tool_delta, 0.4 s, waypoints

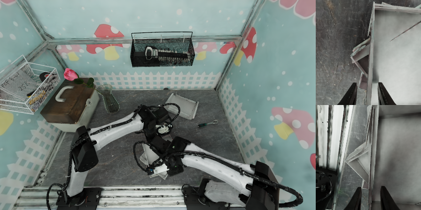R 61 690 164, -1 100 1, -33 -1 94, 28. L -27 690 306, 8 100 3, 36 0 -93, 29. Camera 796, 0 78 62, 100 0 0

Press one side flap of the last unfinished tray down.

R498499498501499500502 L498501498500499500501
